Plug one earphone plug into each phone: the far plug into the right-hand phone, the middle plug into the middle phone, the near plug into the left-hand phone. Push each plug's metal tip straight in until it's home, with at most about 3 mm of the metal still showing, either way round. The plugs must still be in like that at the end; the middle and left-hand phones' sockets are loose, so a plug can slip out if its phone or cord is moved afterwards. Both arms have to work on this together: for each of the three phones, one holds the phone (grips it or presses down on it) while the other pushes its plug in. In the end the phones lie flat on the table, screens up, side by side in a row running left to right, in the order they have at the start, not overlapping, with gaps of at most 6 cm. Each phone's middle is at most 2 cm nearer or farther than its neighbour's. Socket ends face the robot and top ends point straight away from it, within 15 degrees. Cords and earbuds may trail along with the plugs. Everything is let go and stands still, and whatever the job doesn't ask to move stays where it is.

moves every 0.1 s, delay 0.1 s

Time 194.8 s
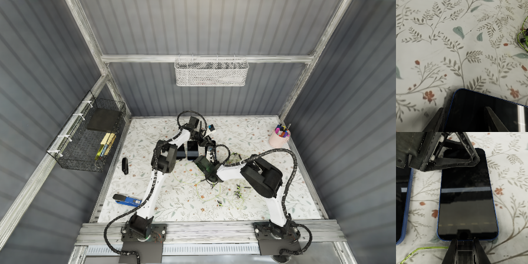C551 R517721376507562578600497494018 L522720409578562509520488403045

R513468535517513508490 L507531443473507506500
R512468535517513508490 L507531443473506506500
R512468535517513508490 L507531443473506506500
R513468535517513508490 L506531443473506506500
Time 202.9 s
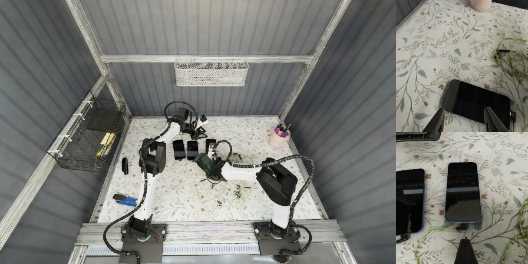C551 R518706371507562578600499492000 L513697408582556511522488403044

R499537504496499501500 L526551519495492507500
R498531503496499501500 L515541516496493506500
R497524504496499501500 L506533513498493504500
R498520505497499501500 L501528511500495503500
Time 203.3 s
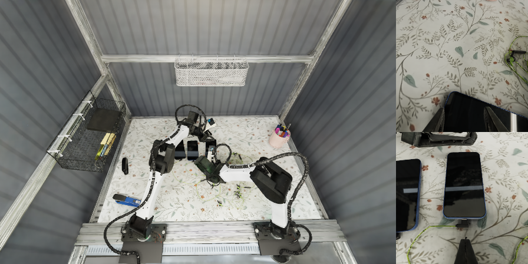C551 R518712371506562578600499492000 L522708410579560511525485404044

R499520506497499501500 L501529508500496503500
R500521506497499500500 L500535505499497503500
R501522506496499499500 L500541503498497503500
R502523505496499499500 L500543502497497503500
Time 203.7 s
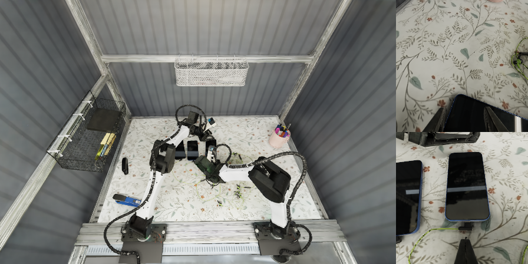C551 R517713372505562578600502492000 L523708412580559514526487404044

R501522504496499499500 L499541502497497504500
R501520504496499499500 L500537502498497503500
R501520503496498498500 L500534502498497503500
R501520504496498498500 L500534501498497503500
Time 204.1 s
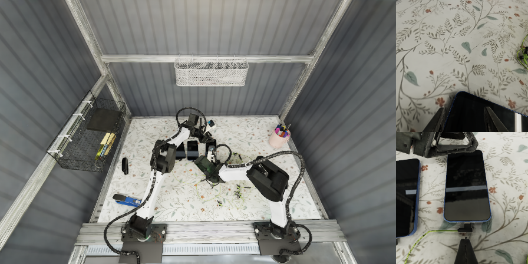C551 R517715373506562578600502491000 L523713412579559513526486405044

R501520504496499498500 L500533502498497503500
R501519503496499498500 L499532501498497503500
R501517503497499499500 L499530501498498503500
R500515503497499499500 L499528500497498504500
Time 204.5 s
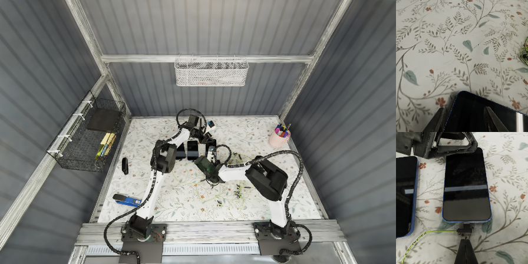C551 R517716373506562578600501491000 L523715413580559514527487405044

R501515503497499499500 L499527500497498504500
R501516502496499499500 L499525501498498503500
R501514502497498499500 L499524501498497503500
R499507501 L500520501499498503500
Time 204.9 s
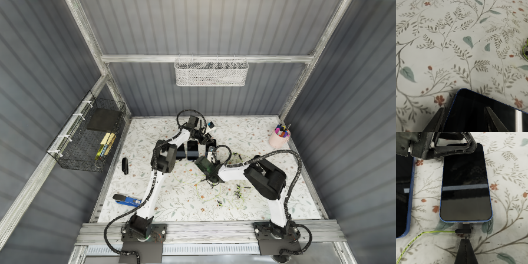C551 R518719374506564577600501491000 L522718413579560514527486405044

R498502501 L500513500
L501508499
L499507500
L499507500
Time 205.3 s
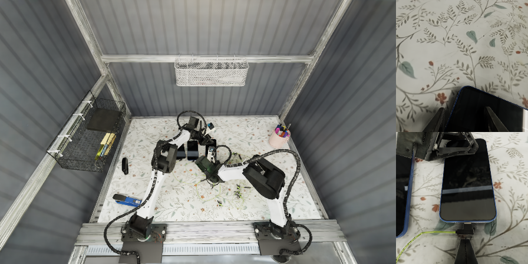C551 R517720374505564576600501493000 L522720413578561514528486405044

L499507500
L499507500
L499507499
L499506499
L499506499
L499506499
R502500503 L499506499
R502500506 L499506499
R502500507 L499506499
R500500508 L499506499
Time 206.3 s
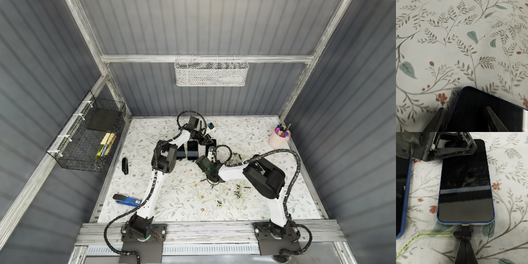C551 R518721375505564576600500493000 L522720413578560515529486405044

R498498508 L499506499
R496497508 L499506499
R495495509 L499506499
R494495508 L499506499
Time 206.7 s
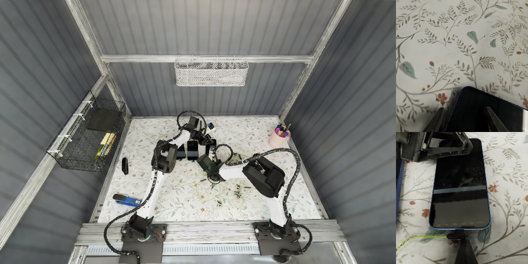C551 R520722376506565576600499493000 L522720413578560515529486405044

R494495509 L499506499
R494495508 L499506498
R494495508 L499506498
R494495507 L499506498
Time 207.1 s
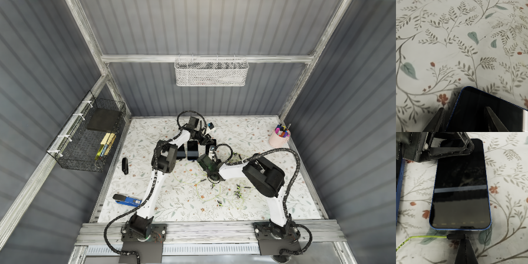C551 R520722376506565576600499493000 L522720414578560515529487405044

R495495507 L499506497
R496495506 L499506497
R497495505 L499506496497500501500
R498496504 L498507495497500501500
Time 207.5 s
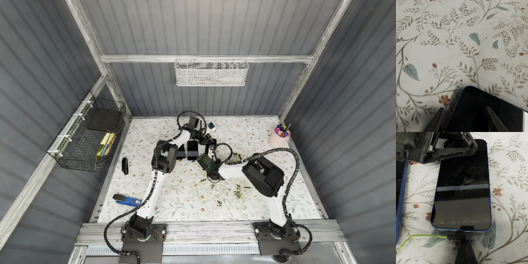C551 R519721377505565576600500494000 L522720414578560516529488405044

R500497503 L498507495496500501500
R501498501 L498506494496500501500
R501498501 L498506494496500501500
R501498501 L498507494496500501500
L498506494496500501500
L498506494497500501500
L498506494497501501500
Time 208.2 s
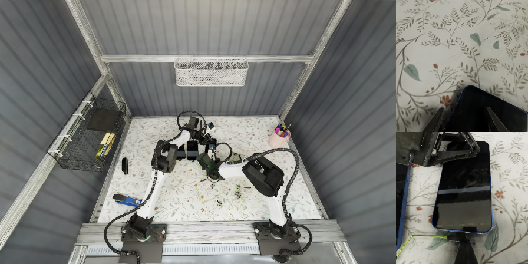C551 R518721378504565576600501494000 L522720415578560517529488405044

L498506494497501502500
L498506494496500502500
L498506494496500502500
L498506494496500502500
L498506494496500502500
R501495493 L498506494496500502500
R501491486 L498506494496500502500
R502483480 L497508490495501502500
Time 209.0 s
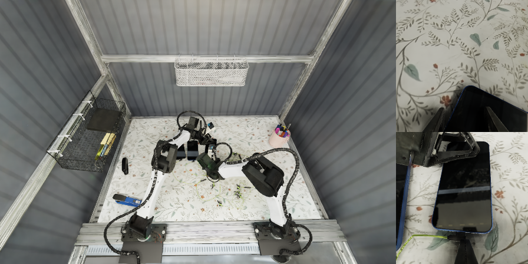C551 R518721378504565576600501494000 L522720415579559517529488405044

R502477475 L496509487494501502500
R501476473 L496511485493501502500
R500481474 L495511483493501503500
R502489476496499497500 L495511482492501504500
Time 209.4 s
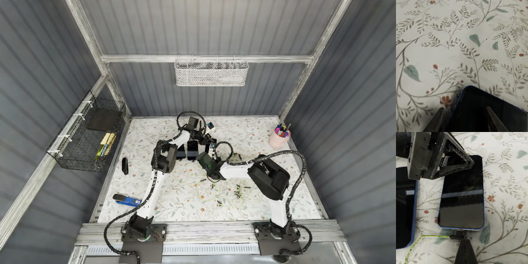C551 R518713376505562578600503492000 L523720415580558517529488405044

R504494478496499497500 L494512481492501504500
R503494480496499497500 L494513480491501505500
R500491481497498498500 L493513479490501505500
R499491482497498499500 L493513478489501505500
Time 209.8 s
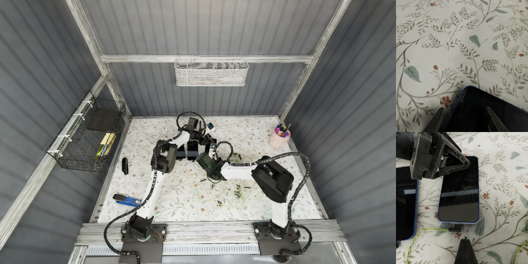C551 R519711374507563577600501491000 L523720415580557518528489405044

R498490484498498500500 L492514477489501505500
R497489485 L491513475489501505500
R497490486 L491514475489501505500
R497492486 L491514476488501505500
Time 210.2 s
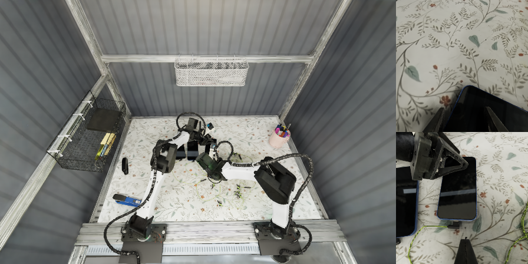C551 R520709372507563577600500490000 L522720414580557518529490405044

R496494487 L492514477488501505500
R496495488 L492514477487501505500
R496495488 L492514477487501505500
R496495488 L492514477487501505500
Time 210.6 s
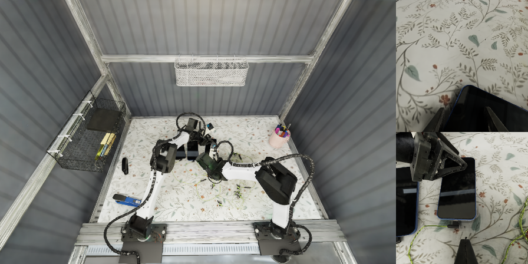C551 R520708372507564577600500490000 L522720414580556519529491405044

R496496490 L492514477487501505500
R499499493 L492514477487501505500
R501503496 L492514477487501506500
R502504498 L492514477487501506500
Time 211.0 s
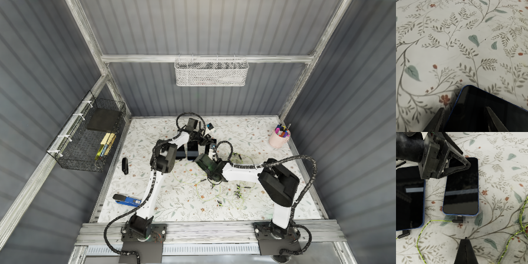C551 R518706369506564577600501492000 L522720414580556519529491405044

R501504499 L492514477487501505500
R501503499 L492514477487501505500
R500503499 L492514477487501505500
R500503499 L492514477487501505500
R500503499 L492514477487501505500
R500502499 L492514477487501505500
L492514477487501506500
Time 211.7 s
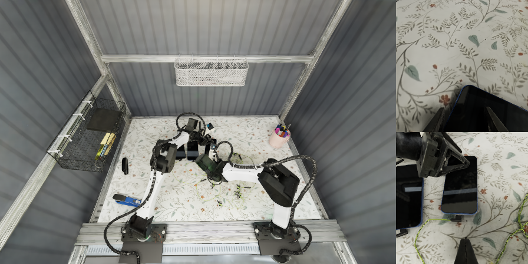C551 R519706369506564577600500492000 L522720414580556519529491405044

L492514478487501506500
L492514477487501505500
L492514477487501505500
L491513475487501505500
L490513472487501505500
L489512470487501505500
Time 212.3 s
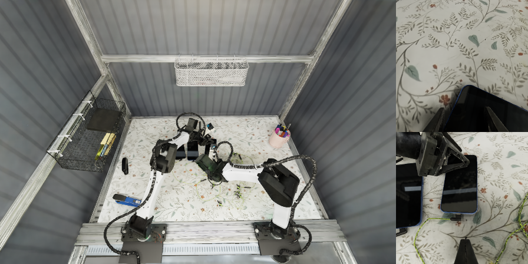C551 R519707369506564576600500492000 L522720414580556519529491405044

L488512469487501506500
L489512470486501505500
L489512470486501505500
L490511471486501504500
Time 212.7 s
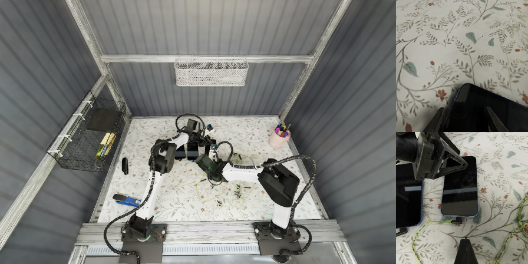C551 R519707369506564576600500492000 L521719412580557520529493404044

L490511471486501504500
L491511473485501504500
L492511474485501504500
L492512474485501504500
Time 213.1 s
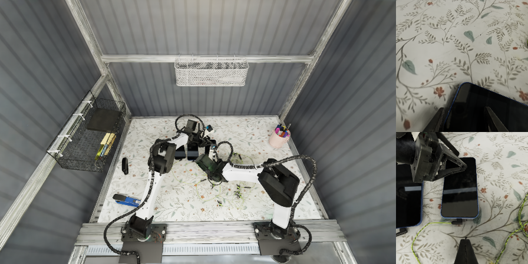C551 R519707369506564576600500492000 L520719411580557520529494404044

L492511474485501504500
L492511474485501504500
L492511474485501504500
L492511474485501504500
L492512474485501504500
L494508482489501503500
L497505489493501502500
L498503495497501501500
L500501501500500500500
L500493502
L499486502
L499472503500500498512
L500458504501500495512
L494443500502501492506
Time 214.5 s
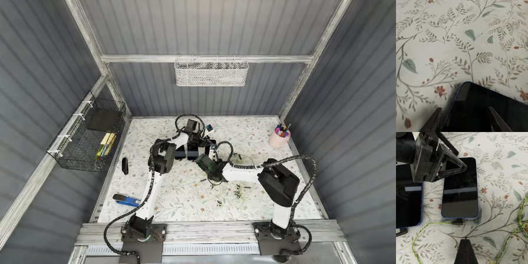C551 R519707369506564576600500492000 L520720411579558520530493405053

L487429497503502490500
L488430498504502490500
L487427499507502490500
L489428499509503490500
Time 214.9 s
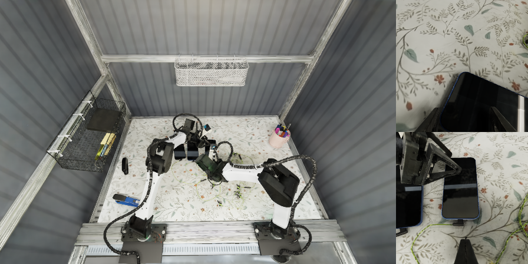C551 R519707369506564576600500492000 L516718410578559519531488406056

L490431496509504490500
L492433497510504490500
L493434499511504490500
L495435500512504490500
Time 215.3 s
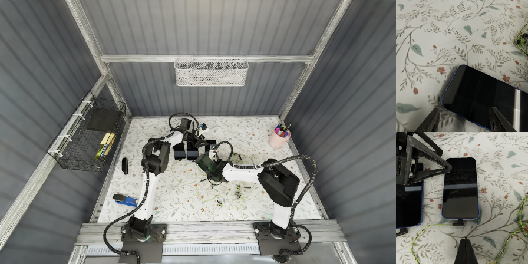C551 R519707369506564576600500492000 L511715407579559518533485407056

L496435501513505490500
L497435502513505490500
L497435504514505490500
L498435504514504491500
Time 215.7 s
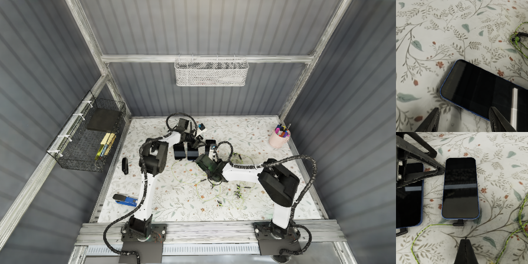C551 R519707369506564576600500492000 L509713406579558518533484407056

L499437504514504491500
L502438505514505491500
L503439506514505491500
L503440507514504491500
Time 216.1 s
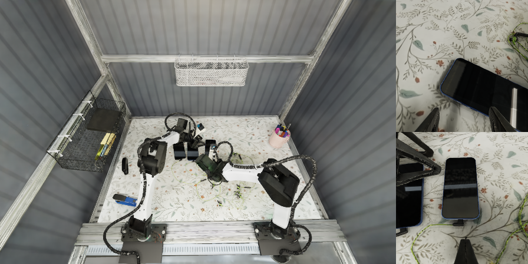C551 R519707369506564576600500492000 L508712405580558518532484407056

L503441507513504491500
L503440507513504491500
L503444506513504492500
L503454505511503494500
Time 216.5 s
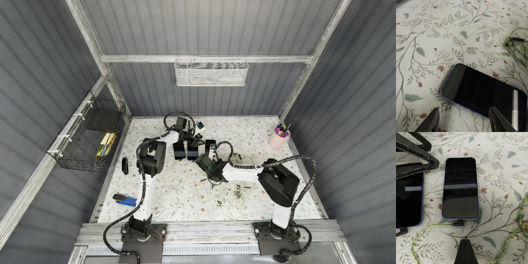C551 R519707369506564576600500492000 L507707406582555519531486406056

L504469504508502496500
L503486502503501498500
L501498501
L500503500
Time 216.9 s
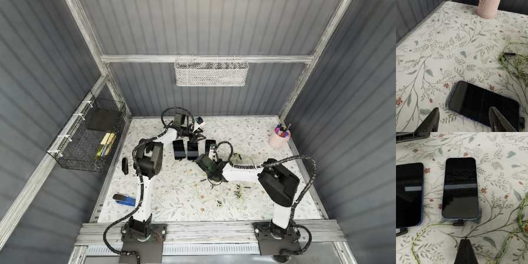C551 R519707369506564576600500492000 L508696407585548521528493404056

L500504500
L500504500
L500504500
L500505500
L500505500
L500505499
L499505500
